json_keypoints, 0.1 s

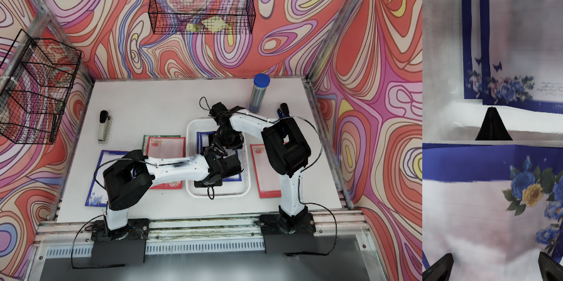R 317 -84 24, 0 11 -99, 6 -99 -11, 91. L 172 -9 43, 24 9 -97, 4 -100 -8, 0. Camera -128 -10 900, 49 -3 -87, -3 -100 1
{"right": {"points": [317.3, -97.9, 143.6, 314.0, -29.6, 30.5, 321.0, -139.2, 18.2]}, "left": {"points": [142.7, -19.7, 159.1, 172.0, -18.7, 42.3, 171.2, 1.2, 44.0]}}

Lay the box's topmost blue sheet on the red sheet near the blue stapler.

{"right": {"points": [316.7, -101.0, 135.1, 310.4, -23.0, 28.4, 317.2, -132.0, 6.5]}, "left": {"points": [149.1, -3.7, 179.8, 185.5, -2.4, 65.1, 184.8, 17.6, 66.8]}}
